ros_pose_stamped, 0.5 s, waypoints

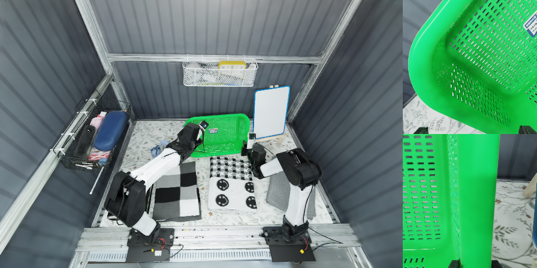R 480 -197 79, 97 5 -23, 5 -100 3, 21. L 427 132 214, 86 -3 -51, -38 -72 -59, 65. Camera -131 90 864, 65 -1 -76, -1 -100 1
right_pose: {position: {x: 0.4798, y: -0.1970, z: 0.0793}, orientation: {x: -0.785, y: -0.029, z: -0.619, w: 0.007}}
right_gripper: {position: 0.0208}
left_pose: {position: {x: 0.4269, y: 0.1318, z: 0.2143}, orientation: {x: -0.803, y: 0.334, z: -0.462, w: 0.173}}
left_gripper: {position: 0.0649}

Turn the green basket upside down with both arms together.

right_pose: {position: {x: 0.4800, y: -0.1970, z: 0.0795}, orientation: {x: -0.785, y: -0.028, z: -0.619, w: 0.007}}
right_gripper: {position: 0.0101}
left_pose: {position: {x: 0.4627, y: 0.1255, z: 0.2489}, orientation: {x: -0.726, y: 0.601, z: -0.240, w: 0.235}}
left_gripper: {position: 0.0650}
